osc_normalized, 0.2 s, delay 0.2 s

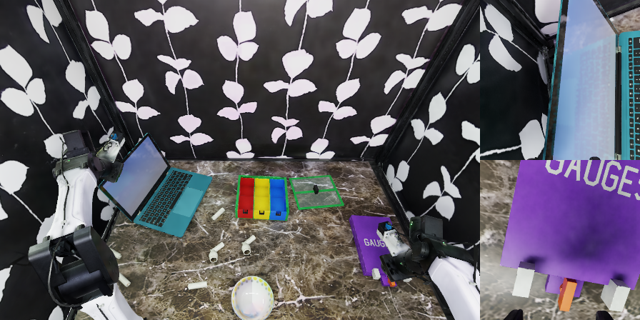R 214 -379 101, 27 -11 -96, 18 -97 16, 47. L 478 495 250, 70 14 -70, -17 -92 -35, 32. Camera -60 57 836, 70 2 -72, 2 -100 -1

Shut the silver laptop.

[-0.018, -0.042, -0.003, 0.021, 0.045, -0.062, 0.44, 0.156, 0.049, -0.094, 0.044, -0.019, -0.009, 1.00]
